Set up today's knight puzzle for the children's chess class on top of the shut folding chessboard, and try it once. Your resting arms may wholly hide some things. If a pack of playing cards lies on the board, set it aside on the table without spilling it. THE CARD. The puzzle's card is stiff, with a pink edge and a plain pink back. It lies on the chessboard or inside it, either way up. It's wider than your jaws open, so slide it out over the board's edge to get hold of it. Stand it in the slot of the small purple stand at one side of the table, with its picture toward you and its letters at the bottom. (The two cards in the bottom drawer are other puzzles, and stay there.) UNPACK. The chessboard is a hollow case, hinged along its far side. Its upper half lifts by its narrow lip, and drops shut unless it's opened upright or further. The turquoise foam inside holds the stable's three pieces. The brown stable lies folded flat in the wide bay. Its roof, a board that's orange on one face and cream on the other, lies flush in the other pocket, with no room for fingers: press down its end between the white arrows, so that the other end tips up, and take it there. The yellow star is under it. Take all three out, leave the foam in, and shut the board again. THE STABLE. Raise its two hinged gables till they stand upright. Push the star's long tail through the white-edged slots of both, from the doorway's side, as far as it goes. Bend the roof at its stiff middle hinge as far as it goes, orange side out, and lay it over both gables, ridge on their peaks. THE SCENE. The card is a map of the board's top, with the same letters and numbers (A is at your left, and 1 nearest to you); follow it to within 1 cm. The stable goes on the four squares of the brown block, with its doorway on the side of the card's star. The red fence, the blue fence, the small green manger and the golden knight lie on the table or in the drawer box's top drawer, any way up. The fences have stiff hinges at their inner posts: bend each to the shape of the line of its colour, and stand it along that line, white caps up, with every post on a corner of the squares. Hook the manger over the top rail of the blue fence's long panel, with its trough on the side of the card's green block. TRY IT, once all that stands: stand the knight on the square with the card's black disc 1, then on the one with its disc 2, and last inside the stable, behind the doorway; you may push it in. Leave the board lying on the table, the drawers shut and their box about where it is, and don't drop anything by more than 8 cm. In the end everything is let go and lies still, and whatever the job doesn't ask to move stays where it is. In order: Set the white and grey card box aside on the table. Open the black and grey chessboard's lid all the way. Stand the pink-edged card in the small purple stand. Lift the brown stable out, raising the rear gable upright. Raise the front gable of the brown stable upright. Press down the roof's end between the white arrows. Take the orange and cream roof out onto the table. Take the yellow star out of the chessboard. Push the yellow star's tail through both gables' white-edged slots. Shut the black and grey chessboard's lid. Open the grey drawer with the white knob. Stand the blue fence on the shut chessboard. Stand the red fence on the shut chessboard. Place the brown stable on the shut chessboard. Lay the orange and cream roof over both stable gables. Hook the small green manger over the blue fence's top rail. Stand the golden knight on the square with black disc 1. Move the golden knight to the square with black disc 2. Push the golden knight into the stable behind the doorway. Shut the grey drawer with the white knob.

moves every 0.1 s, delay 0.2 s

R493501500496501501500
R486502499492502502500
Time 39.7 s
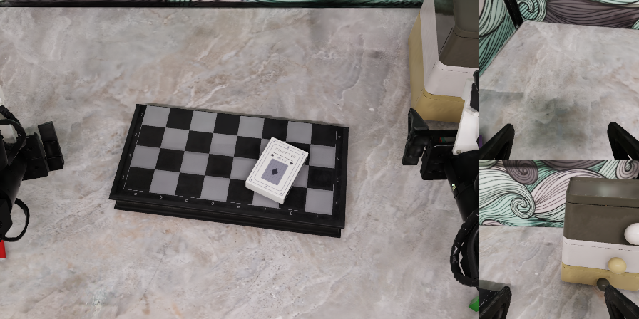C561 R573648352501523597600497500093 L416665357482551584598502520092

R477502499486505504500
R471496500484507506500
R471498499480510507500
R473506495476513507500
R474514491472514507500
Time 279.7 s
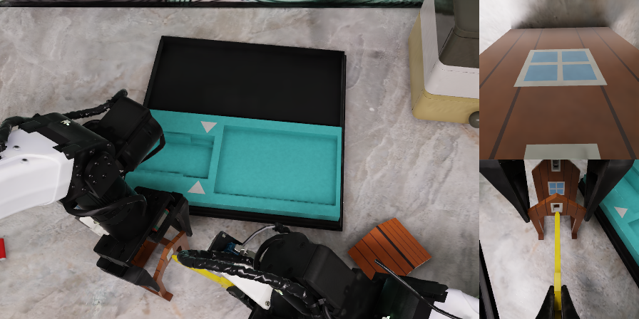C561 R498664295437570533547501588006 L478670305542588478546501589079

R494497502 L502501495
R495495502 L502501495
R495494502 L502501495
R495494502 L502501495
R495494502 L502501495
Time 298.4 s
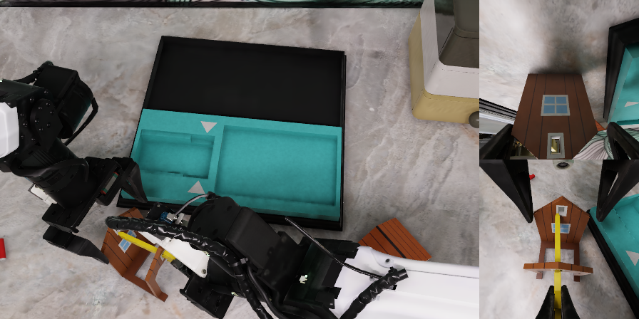C561 R480663304434568532544501590006 L459667316543588479544500590091

R502502500 L487498504
R501502500 L489498504
R501502500 L491498504
R501502500 L493498504
R501502500 L494498504
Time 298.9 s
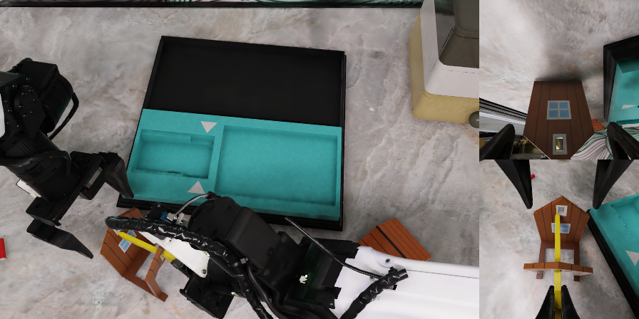C561 R480663304434569532544501590006 L456667317544587477546500589091

R501502500 L494498504
R501502500 L494498504
R501502500 L496499502
R501502500 L498500500
R501502500
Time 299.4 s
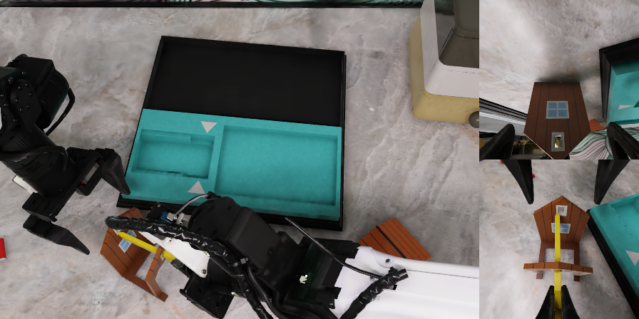C561 R480663304434569532544501590006 L454666318543588478546500589091

R501502500
hold
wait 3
R501502500500501499495 L500500500500500500482
R501502499500503499495 L500500500500500500482
R500502499500504499495 L500500500500500500471
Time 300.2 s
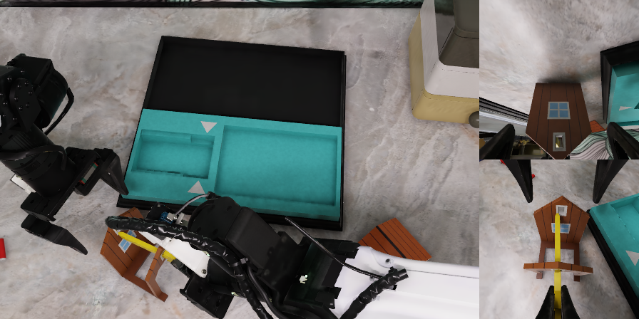C561 R480663304434569532544501590006 L454666318542588477546501589084

R500502499500506499495 L500500500500500500480
R501501500501506499495 L500500500500500500471
R501501500501506499495 L500500500500500500481
R501501500501505499495 L500500500500500500490
R501501501501503499495
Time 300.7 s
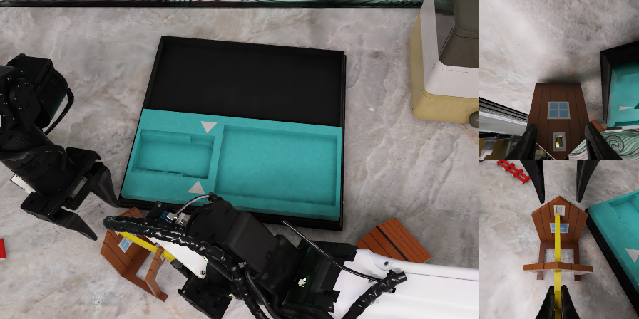C561 R479663303435569534548502588006 L454666318542588477546501589037

R501502501
R501502501
hold
hold
hold
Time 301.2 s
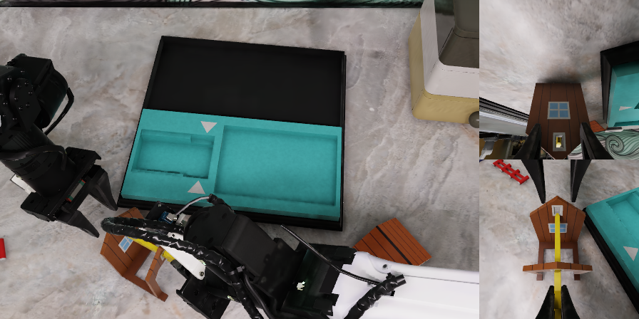C561 R480663303436568536550501587006 L454666318542588477546501589037

hold
hold
R501501500500500501495
R500502500
R500502500501500502495
R500502500501500503495
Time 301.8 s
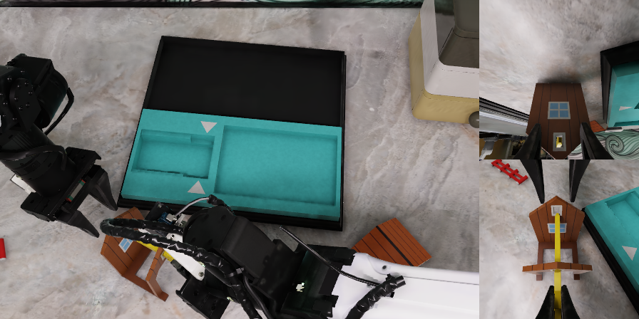C561 R480663304436568536550501587006 L454666318542588477546501589037

R500502500502500503495
R500502500502500503495
R501502500502500503495
hold
hold
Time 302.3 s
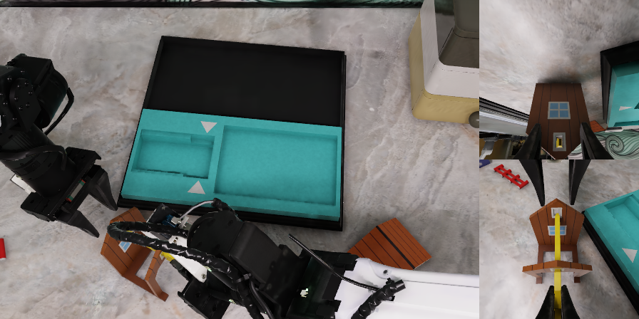C561 R479663304434564538550501587006 L454666318542588477546501589037

hold
hold
hold
hold
L504500497500501500500
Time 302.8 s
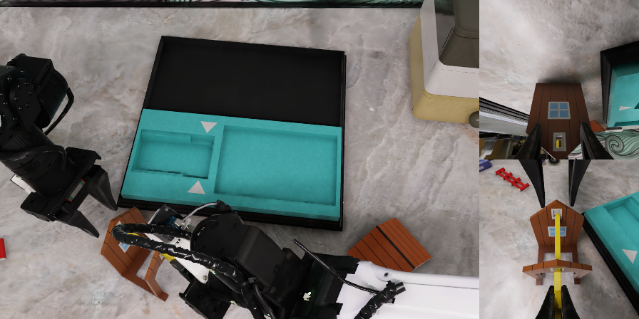C561 R479663304433563538550501587006 L454666318542588477546501589037

L508500495500503500500
L511500493500504500500
L512500492500504500500
L510500493
L508500494
L507500494
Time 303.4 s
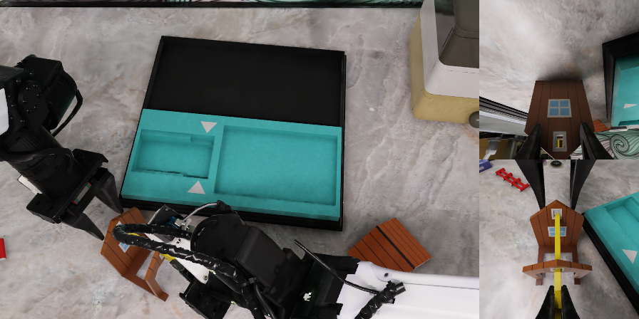C561 R479663304433563538550501586006 L457666317541588475550501587037

L508500494
L508500494
L509500494
L508499494
L507498494
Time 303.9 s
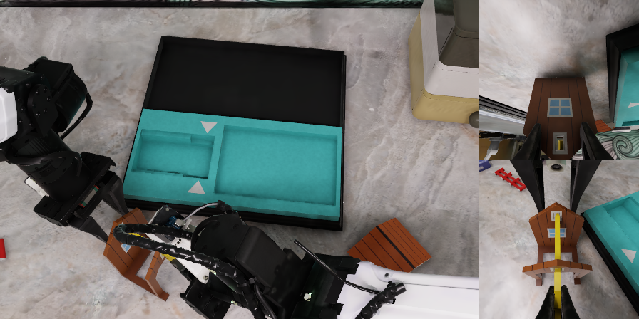C561 R479663304433563539550501586006 L459667316540588475550502586037

L506498494
L505497495
L505497495
L505496495
L505496495
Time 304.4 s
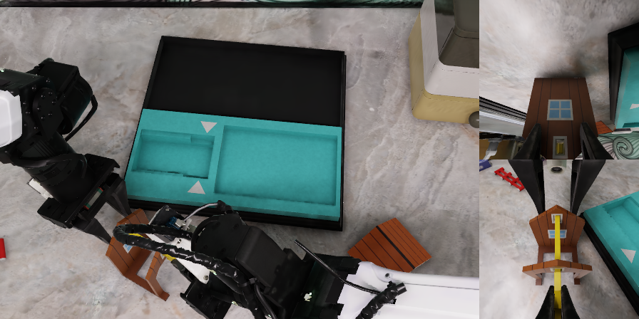C561 R480663304433563539550500586006 L459667316540588475550502587037

L504496495
L504497495
L503498496
L502499498
L501499498
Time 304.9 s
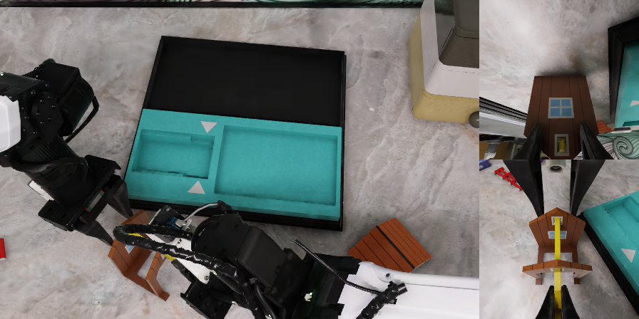C561 R480663304433563539550500586006 L460667315540589477550501587037

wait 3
R499500500
R499499500499500499495
hold
R498497500
R497497501
R496497501
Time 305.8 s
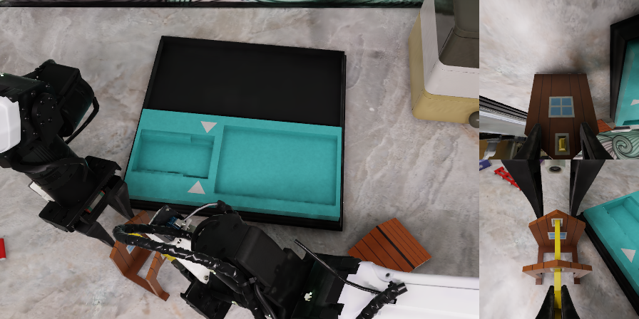C561 R480663304433564539550500586006 L460667314541588476549501587037

R496497502
R495497502
R495497502
R495498502
R495499501
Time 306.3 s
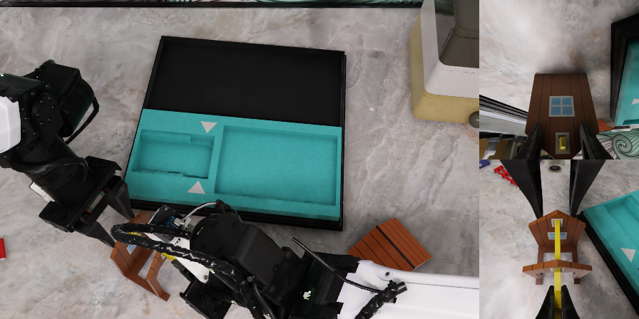C561 R480663304434565538550500586006 L461666314541588476549501587037

R495498501
R496498501
R498498501
R498498501
R498499500
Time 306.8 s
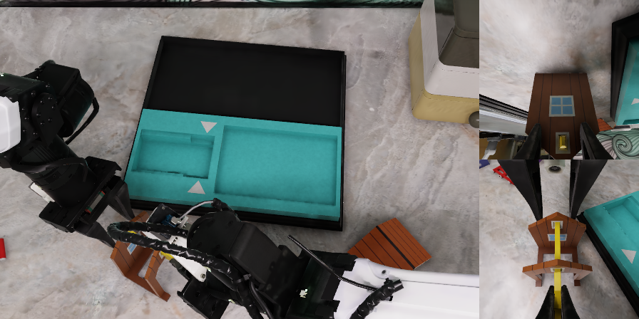C561 R479663304434565538550500586006 L461666314541588476549501587037

R498499500
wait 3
R499499500500500500517
R499499500500500500517
R499498500500500501514
R493484503503500506500 L499502503
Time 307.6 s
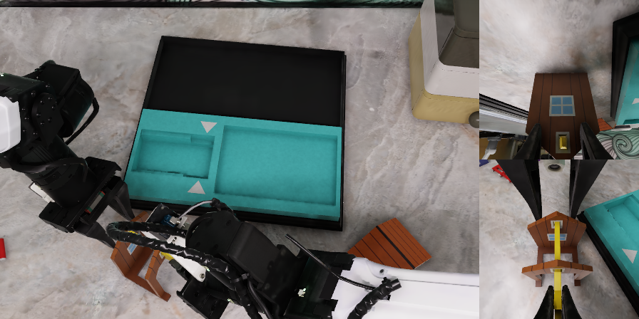C561 R481667303438569536551500586021 L461666313542587474549502587037

R490478505504500509500 L499502504
R490478505504500509500 L499502504
R491480504504500508500 L499502504
R492483503503500507500 L499502504
R495489502502500504500 L499502504
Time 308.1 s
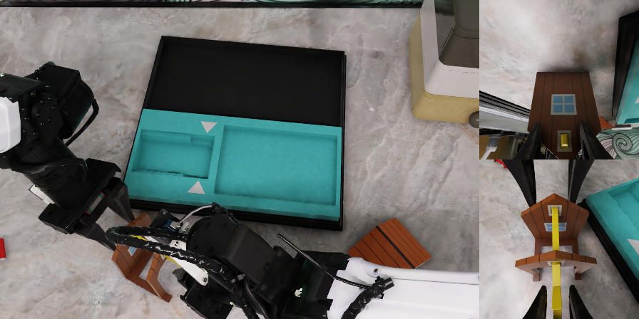C561 R480666304437568537551500586021 L461666313542587474549502587037

R498496501 L499501504
L499501503
L499501502
hold
hold
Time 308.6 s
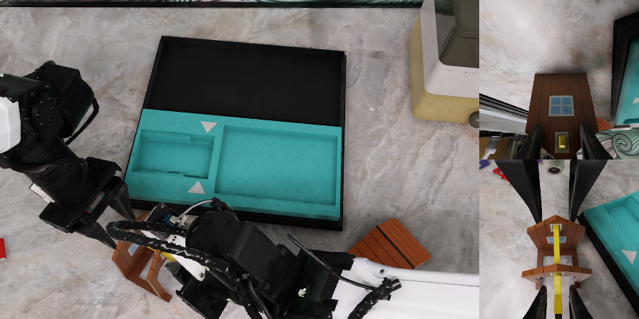C561 R479663304434565538551501586021 L461666314541588475549501587037

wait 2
R504497498 L494497505
R507494496 L487494510500501500500
R510492494 L487471514501503501500
R513494493 L488450517502504502500
R515499492498500497500 L495454532507512506500
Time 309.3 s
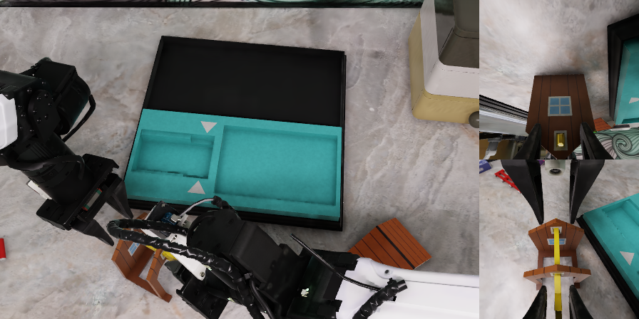C561 R479659304432562539551501586021 L459664317541588478550499587037

R515502491498500495500 L498468544511519509500
R514500492498500495500 L499492556514524514500
R512496493498500495500 L500507564516527516500
R509492494498500496500 L500513565518528516494
R506488496498500496500 L499513566520527516494
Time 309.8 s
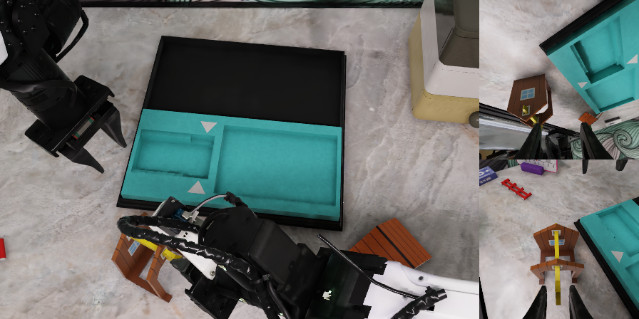C561 R482654303432562539551501586021 L460649339531595490566486574037

R503483498499500497500 L498513557518523514500
R501479498 L499513550516520512500
R506467505498502497500 L500513545514518510500
R511455512497504496500 L501514544514517509500
R523451530495510495500 L502514545514516509500
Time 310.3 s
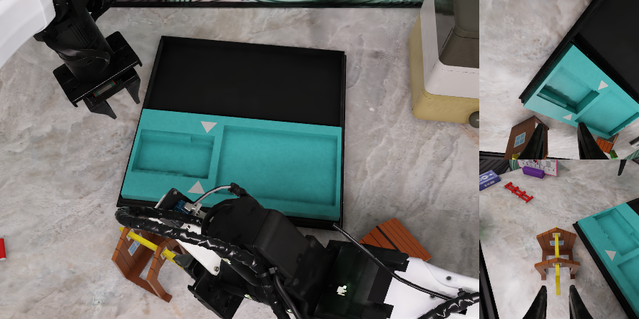C561 R483647302433563539551501586021 L460652359516599505585484550031

R534456543493515494500 L503514546514515508500
R545477553490518491500 L505515547515515508500
R549494555487519489500 L505516547515515508500
R548510556485520489500 L505516547515515508500
R546520557484520489500 L505516549515515508500
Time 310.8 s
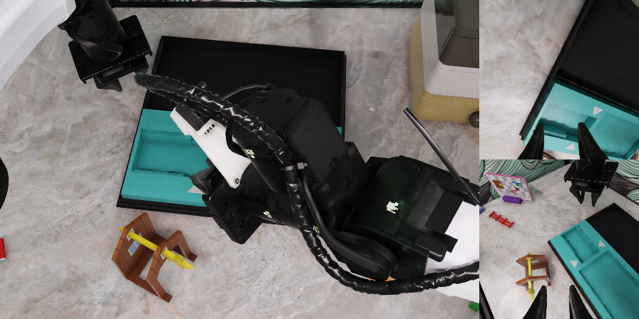C561 R494624322442563552568503573021 L460656373510598517593485533031

R544526557484520490500 L505516549515515508495
R543526558485520492500 L505517549515515508495
R542527558486520493500 L504518548515515508500
R541530558487520494500 L504518548516514507500
R541534558487520494500 L503519548516514507500
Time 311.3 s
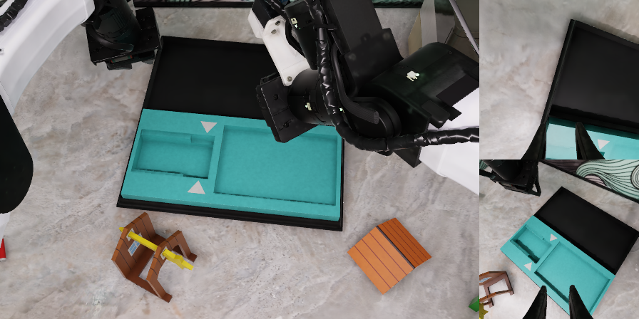C561 R514628349464575556588506548021 L462662388506595530598489514027

R541538558487521494500 L502519550516513507500
R541543557488521494500 L503520550516513507500
R541546555488521494500 L503522549516513507500
R541552552488521494500 L502524542514511506500
R540555551488521494500 L500524538513509505500
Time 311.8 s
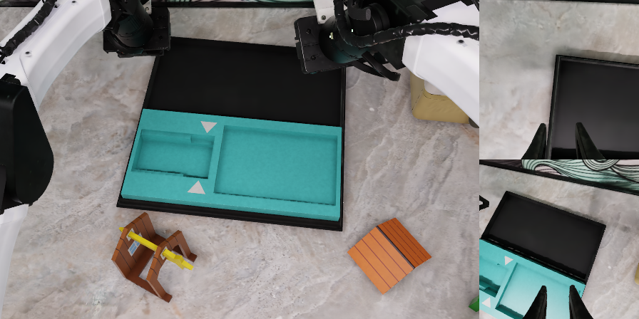C561 R530639375482582555597507521021 L464669401506591542600495496027

R538562547488520494500 L499519531511506503500
R537567543488519494500 L498514526509504502500
R531568531489516495500 L497509520507502501500
R526567522490513495500 L497508516506501501500
R518558509492508496500 L497507514505500501500
